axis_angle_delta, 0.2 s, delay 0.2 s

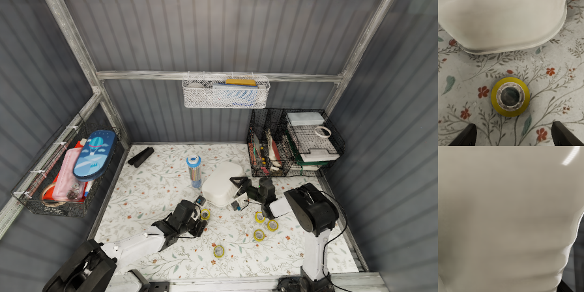R 414 -63 71, 59 77 -25, 14 21 97, 64. L 257 100 51, 50 -42 -76, -61 -79 4, 71. Camera -53 37 871, 67 -3 -74, -3 -100 2

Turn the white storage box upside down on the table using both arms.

right position: -0.1 -0.1 -0.4; rotation: -0.29 0.95 -0.13 1.0; gripper: 2.2
left position: 0.3 -0.1 0.3; rotation: 0.93 -0.36 -0.12 2.3; gripper: 7.2
